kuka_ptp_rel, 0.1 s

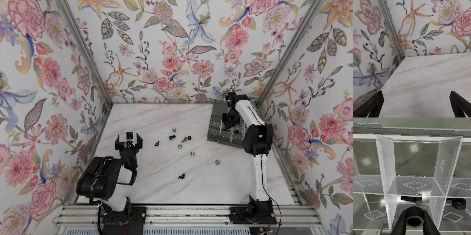R joints 5 140 132 -79 1 18, 482 -267 74, 3 -1 -100, -24 -97 0, 23. L joints -7 91 11 77 -23 12, 361 329 143, 96 29 -5, 27 -94 -23, 95. Camera -126 57 890, 64 0 -77, 0 -100 0

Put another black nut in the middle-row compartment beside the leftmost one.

R: PTP_REL {A1 0.07, A2 0.61, A3 -0.26, A4 0.22, A5 0.08, A6 0.11}
R: GRIP(0.0)
